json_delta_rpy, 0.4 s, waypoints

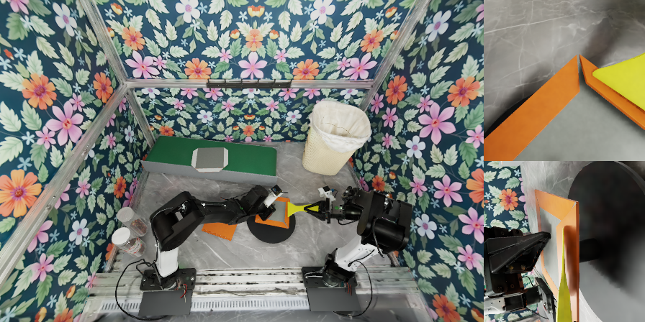R 233 -249 114, 27 89 -36, -11 -35 -93, 7. L 268 -110 89, 40 -68 -61, -86 -51 0, 0. Camera -146 42 898, 64 -2 -77, -2 -100 1

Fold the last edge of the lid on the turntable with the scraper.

{"right": {"position": {"x": 20.0, "y": -2.4, "z": 0.0}, "rotation": {"roll": -2.4, "pitch": -1.9, "yaw": -1.5}, "grip": 0.00}, "left": {"position": {"x": -2.0, "y": 2.0, "z": -10.0}, "rotation": {"roll": 1.4, "pitch": 0.9, "yaw": 0.6}}}
